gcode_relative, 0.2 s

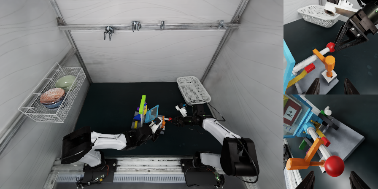R 252 -176 115, 28 78 -56, 50 -62 -61, 52. L 189 -68 154, 58 -72 -38, -77 -63 1, 39. Camera -134 37 862, 65 1 -76, 0 -100 -1

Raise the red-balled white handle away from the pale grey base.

T1 G91 G1 X1.7 Y4.1 Z-3.3 A0.0 B-0.1 C-0.1 S52.5
T2 G91 G1 X0.0 Y0.0 Z0.0 A0.0 B0.0 C0.0 S39.0
